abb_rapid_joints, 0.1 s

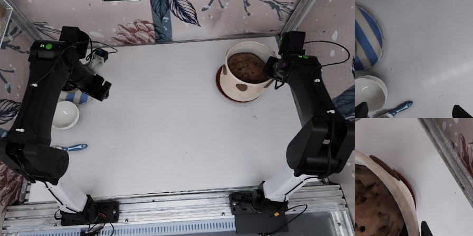R joints -9 107 90 -42 11 16, 457 -412 152, 46 -26 -85, -48 -88 1, 11. L joints -8 113 118 -85 -2 21, 396 249 205, 15 2 -99, -49 -87 -9, 92. Camera 27 -23 840, 36 -1 -93, -6 -100 -1
T_ROB_R: MoveAbsJ [-9.5,107.0,89.7,-42.3,11.2,16.0], vmax, fine, tool0;
T_ROB_R: g_MoveTo 10.9;
T_ROB_L: MoveAbsJ [-8.2,113.1,118.1,-85.4,-2.0,21.1], vmax, fine, tool0;
T_ROB_L: g_MoveTo 91.8;

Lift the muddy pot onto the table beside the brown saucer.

T_ROB_R: MoveAbsJ [-3.9,105.6,88.3,-43.1,11.4,16.8], vmax, fine, tool0;
T_ROB_R: g_MoveTo 0.0;
